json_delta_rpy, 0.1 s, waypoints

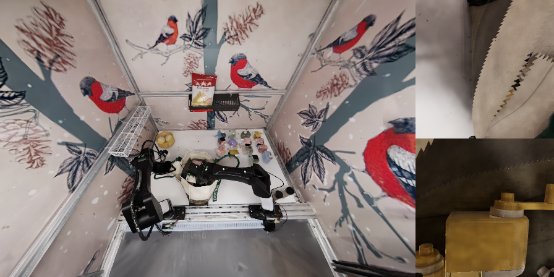R 150 132 96, 3 33 -94, 99 -14 -1, 89. L 222 281 174, 25 -53 -81, -5 -84 54, 10. Camera -120 59 884, 65 -1 -76, -2 -100 0

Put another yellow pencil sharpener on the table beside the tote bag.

{"right": {"position": {"x": 2.1, "y": 5.9, "z": -45.0}, "rotation": {"roll": -1.9, "pitch": 0.1, "yaw": -0.7}, "grip": 0.99}, "left": {"position": {"x": 0.0, "y": 0.5, "z": -0.6}, "rotation": {"roll": -0.1, "pitch": -0.3, "yaw": -0.3}, "grip": 0.05}}
